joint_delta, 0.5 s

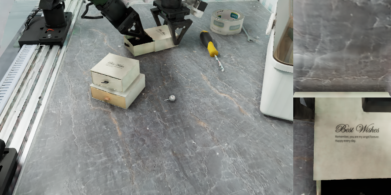R joints 71 134 103 -30 28 40, 259 187 44, 59 23 -78, 39 -92 2, 22. L joints -16 116 80 -54 0 -37, 352 207 25, -2 1 -100, 38 -93 -1, 79. Camera 247 -517 388, 4 77 -64, 100 -6 -1

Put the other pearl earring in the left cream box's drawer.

R471359400482469440508 L500500500500500500498
